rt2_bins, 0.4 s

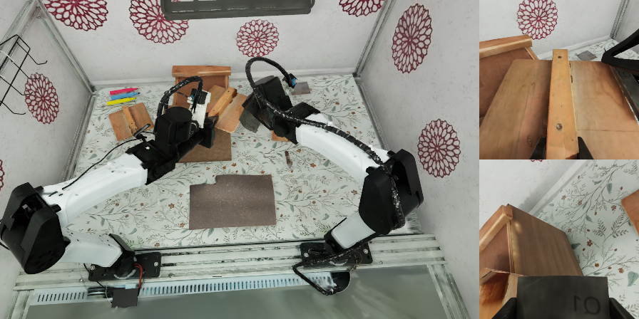R 391 -107 233, 79 17 -59, -32 -70 -64, 64. L 338 32 250, 81 -47 -35, -50 -86 1, 19. Camera -186 -29 861, 53 -2 -85, -6 -100 -2

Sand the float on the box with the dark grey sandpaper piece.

0 103 143 131 128 127 129 98 128 128 128 128 128 128 255
